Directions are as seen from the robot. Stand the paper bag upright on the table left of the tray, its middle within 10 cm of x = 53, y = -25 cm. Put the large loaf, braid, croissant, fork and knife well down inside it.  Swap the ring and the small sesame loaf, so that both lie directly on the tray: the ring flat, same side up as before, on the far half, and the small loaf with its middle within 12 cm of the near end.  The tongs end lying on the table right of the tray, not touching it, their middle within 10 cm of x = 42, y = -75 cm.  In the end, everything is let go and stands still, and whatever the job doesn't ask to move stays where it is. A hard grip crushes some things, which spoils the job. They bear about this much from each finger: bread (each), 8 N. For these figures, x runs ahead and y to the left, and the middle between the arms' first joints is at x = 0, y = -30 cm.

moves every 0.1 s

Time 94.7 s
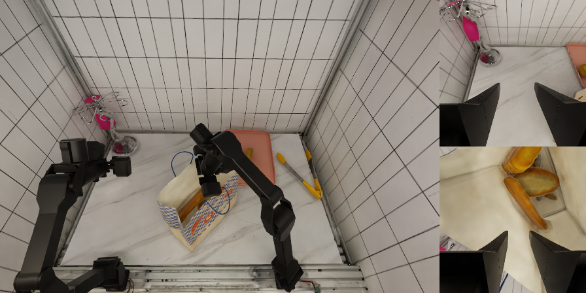C550 R486664349464593509523519405025 L411648359500563577600499501048

R500500499500500500495
R500500500500500500495
R501500500500500500495
R500500500500500500495
R500500500500500500496
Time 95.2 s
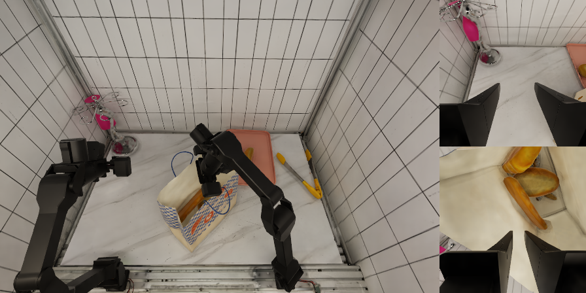C550 R486664349464593509523519405011 L411648359500563577600499501048

R500500500500500500495
R500500500500500500495
hold
hold
hold
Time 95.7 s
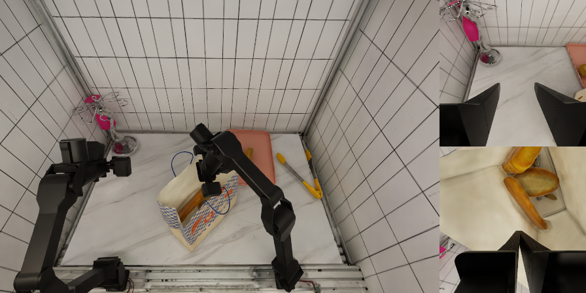C550 R486664349464593509523519405000 L411648359500563577600499501048

hold
R500491503503503503540
R500483505505507506540
R501471509513506508540
R501463511520504509540
R502460512521501509536
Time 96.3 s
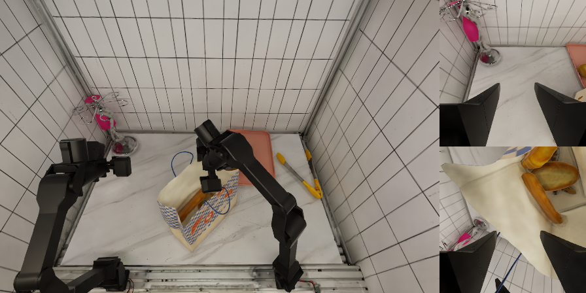C550 R487654352456586527514536408061 L411648359500563577600499501048

R504461510519499509524
R508464519518500505500
R512469528517501501500
R521476542519501493495
R527482551522499487495
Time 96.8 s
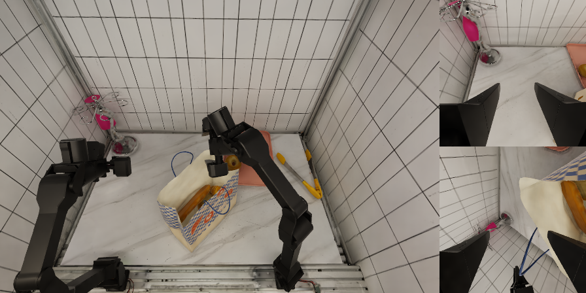C550 R493636367453569554514567427080 L411648359500563577600499501048

R532499557520497478495
R534515557516496473500
R532533551508494471500
R528544546503493471500
R525553539499491473500
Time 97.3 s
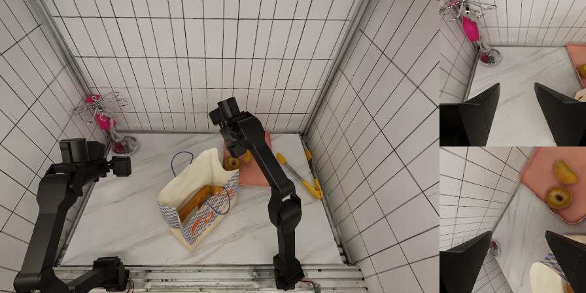C550 R508649393479574564552564444076 L411648359500563577600499501048

R524557534496490475500
R525559530494489476500
R526560528494488477500
R528560526494487478500
R530559525494486479500
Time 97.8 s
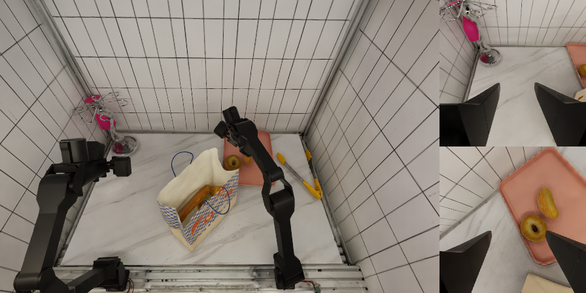C550 R522679407497584554583532454076 L411648359500563577600499501048

R532557525494485480500
R534556525495485481500
R532550522496487484500
R529544518497490486500
R521533514499494491500
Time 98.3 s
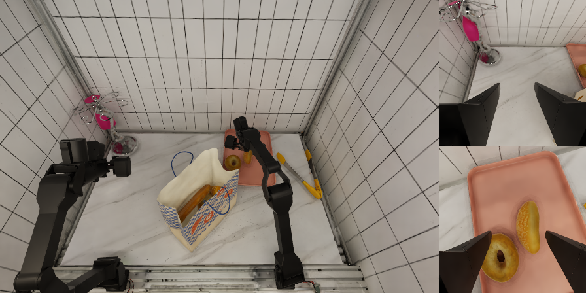C550 R538704418510587549596504473076 L411648359500563577600499501048

R515527511499497495500
R508515505
R503505502
hold
hold
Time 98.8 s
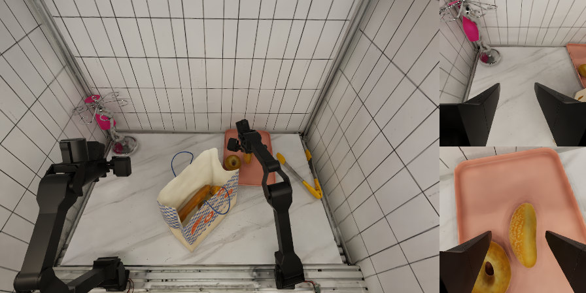C550 R540709420512587548597501474076 L411648359500563577600499501048

hold
hold
R503505500500502500500
R506510500500504500500
R507515500500506500500
R507517500500506500500
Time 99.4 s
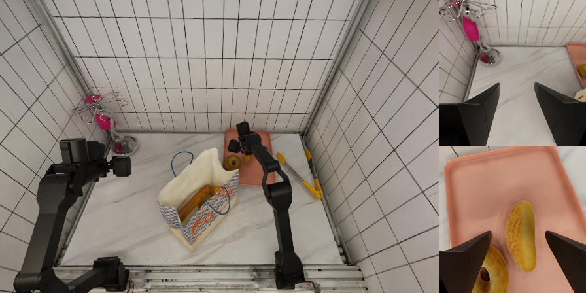C550 R542713420514587548595501470076 L411648359500563577600499501048

R505517502500504500500
R502517503
R501514504
R501512502
R501506501
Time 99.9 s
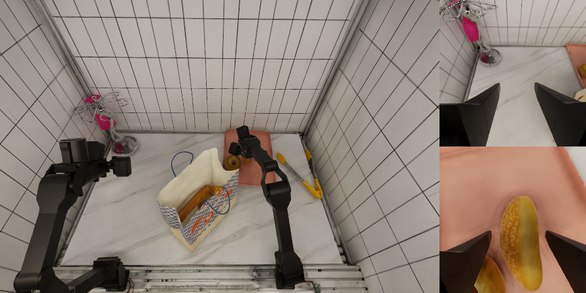C550 R544720421515587547594501467076 L411648359500563577600499501049

R500503500
hold
hold
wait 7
R500499500500500500495
R500500500500500500495
